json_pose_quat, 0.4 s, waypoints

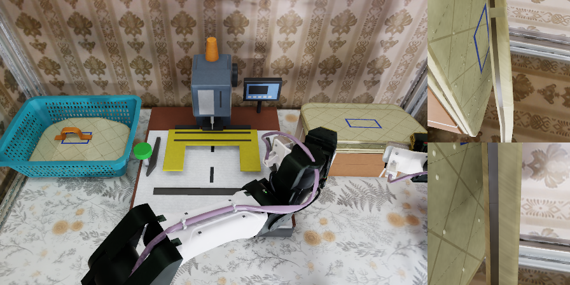R 488 -441 164, 96 0 -29, 29 0 96, 8. L 452 -230 174, 78 -60 -20, 24 -1 97, 66. Camera 8 -4 704, 66 3 -75, 2 -100 -2
{"right": {"position": [0.488, -0.441, 0.164], "rotation": [0.422, 0.569, 0.566, 0.421], "gripper": 0.008}, "left": {"position": [0.452, -0.230, 0.174], "rotation": [0.585, 0.669, 0.390, 0.240], "gripper": 0.066}}

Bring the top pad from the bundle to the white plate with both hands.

{"right": {"gripper": 0.000}, "left": {"position": [0.486, -0.265, 0.154], "rotation": [0.585, 0.675, 0.390, 0.224]}}
